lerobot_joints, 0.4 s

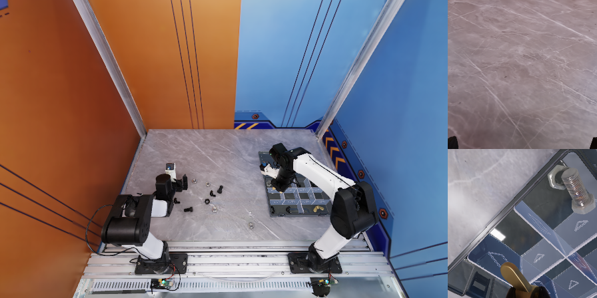R joints 21 97 76 -67 2 -24, 286 -200 108, 3 -3 -100, 71 -71 5, 19. L joints 0 91 20 44 -1 2, 377 305 70, 90 1 -44, -1 -100 -5, 95. Camera -123 56 875, 65 0 -76, 0 -100 0
{"right_j1.pos": 21.2, "right_j2.pos": 97.2, "right_j3.pos": 75.6, "right_j4.pos": -67.0, "right_j5.pos": 2.1, "right_j6.pos": -24.2, "right_grip.pos": 19, "left_j1.pos": -0.2, "left_j2.pos": 90.6, "left_j3.pos": 20.3, "left_j4.pos": 44.5, "left_j5.pos": -1.0, "left_j6.pos": 2.0, "left_grip.pos": 99}

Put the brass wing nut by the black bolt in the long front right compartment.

{"right_j1.pos": 13.5, "right_j2.pos": 88.8, "right_j3.pos": 68.5, "right_j4.pos": -67.4, "right_j5.pos": 0.7, "right_j6.pos": -48.4, "right_grip.pos": 0, "left_j1.pos": -0.2, "left_j2.pos": 90.6, "left_j3.pos": 20.3, "left_j4.pos": 44.5, "left_j5.pos": -1.0, "left_j6.pos": 2.0, "left_grip.pos": 99}
